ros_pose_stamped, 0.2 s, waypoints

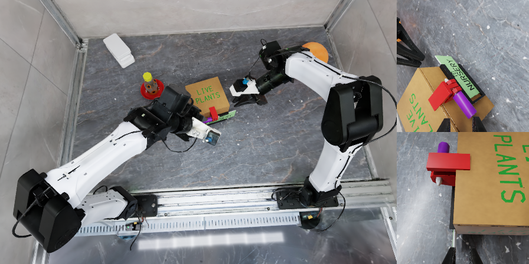R 329 -90 111, -20 72 -67, 96 29 2, 16. L 243 37 159, 25 -59 -76, -72 41 -56, 19. Camera -21 53 804, 34 0 -94, -5 -100 -2
right_pose: {position: {x: 0.3294, y: -0.0903, z: 0.1112}, orientation: {x: -0.542, y: -0.734, z: -0.250, w: 0.323}}
right_gripper: {position: 0.0155}
left_pose: {position: {x: 0.2425, y: 0.0373, z: 0.1585}, orientation: {x: 0.419, y: -0.840, z: 0.343, w: 0.021}}
left_gripper: {position: 0.0190}

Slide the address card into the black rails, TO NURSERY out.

right_pose: {position: {x: 0.3239, y: -0.1030, z: 0.1319}, orientation: {x: -0.549, y: -0.734, z: -0.240, w: 0.318}}
right_gripper: {position: 0.0160}
left_pose: {position: {x: 0.2426, y: 0.0374, z: 0.1583}, orientation: {x: 0.418, y: -0.841, z: 0.343, w: 0.020}}
left_gripper: {position: 0.0195}
